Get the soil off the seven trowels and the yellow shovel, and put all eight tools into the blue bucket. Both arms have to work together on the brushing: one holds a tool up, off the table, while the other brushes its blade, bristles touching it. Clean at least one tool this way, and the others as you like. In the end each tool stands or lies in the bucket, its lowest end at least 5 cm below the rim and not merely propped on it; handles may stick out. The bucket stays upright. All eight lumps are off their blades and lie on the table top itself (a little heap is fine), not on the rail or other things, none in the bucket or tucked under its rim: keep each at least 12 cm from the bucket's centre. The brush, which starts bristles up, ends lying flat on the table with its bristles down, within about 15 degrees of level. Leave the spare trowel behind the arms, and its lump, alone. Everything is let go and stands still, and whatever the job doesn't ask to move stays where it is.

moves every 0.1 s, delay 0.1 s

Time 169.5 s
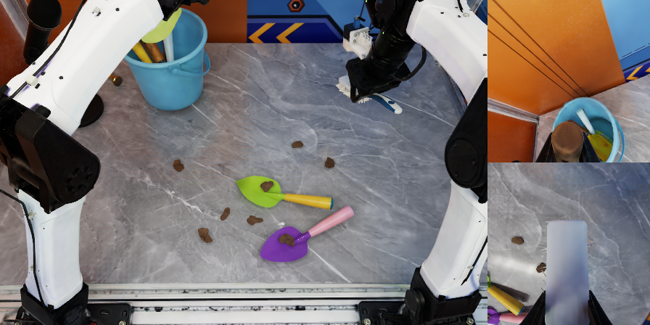C557 R562642382495598520594498533032 L474593416482538591582557493022

R495505495495500502490 L485536529515499479490
R495504498497500502490 L481540517513496472490
R495504499497500501490 L480541511512494466490
R496504500 L482540509511494465490
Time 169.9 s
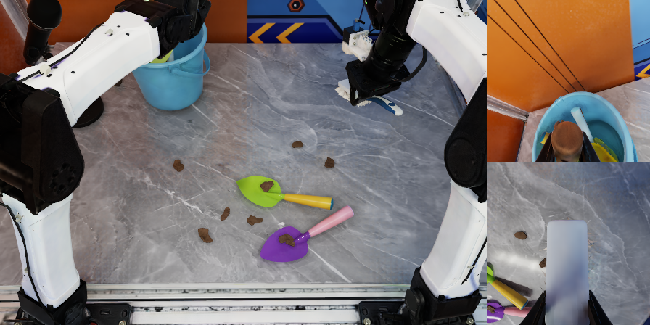C557 R561643381494598517594500533032 L464614421480538590589545501022

R497503501 L484541508509494466490
R497502500 L489531508508495471490
L494523507507496476490
L499513506507498482490
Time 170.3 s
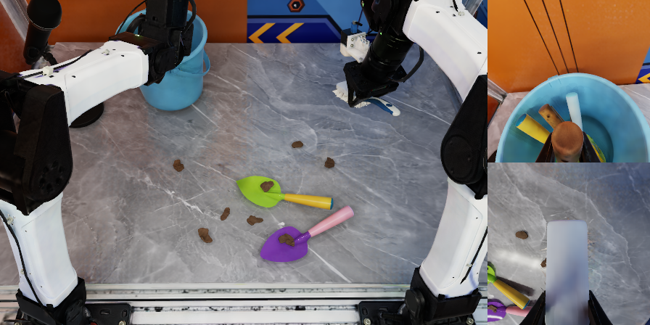C557 R560644381494599515594500533032 L457627421480541589597522511022

L502511505506500486490
L503507505505501490490
L503505505504502493490
L503503505503502495490
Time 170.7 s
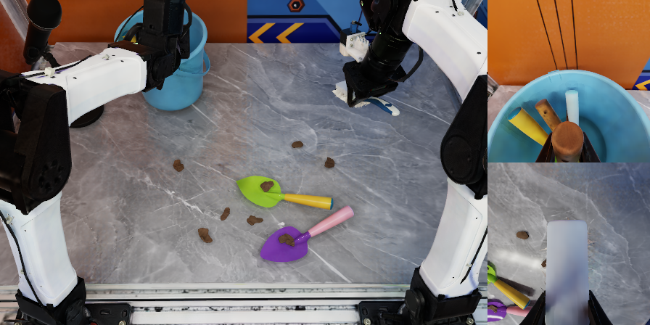C557 R560644381494599515594500533032 L457629421481540590598513514022

L504504504503503496490
L504504504502503496490
L504505504502503497490
L503504503502502497490
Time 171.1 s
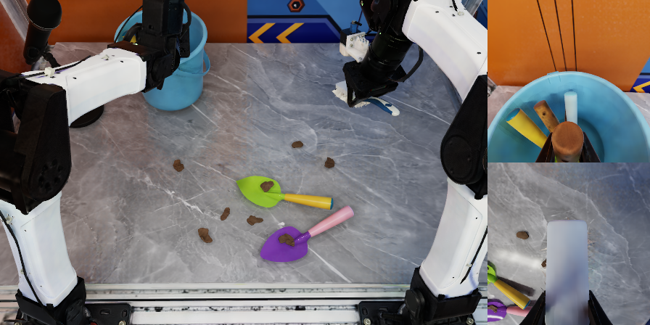C557 R560644381494599515594500533032 L457629422483539590598511514022

L502504502
L502503502
L501503501
L500503501
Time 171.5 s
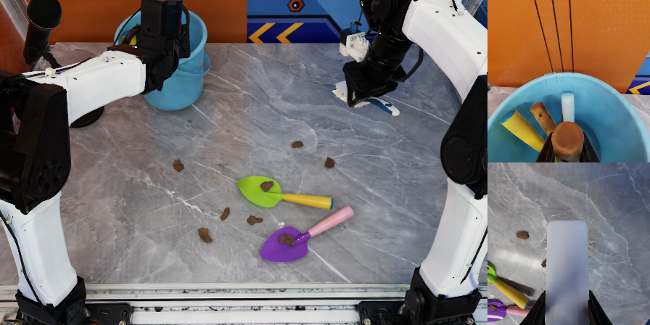C557 R560644381494599515594500533032 L458629422485538591599509512022

L500504500
L499504500
L499504500
L499504500
L500504500
L500504500
L500504500
L500504500
L500503500
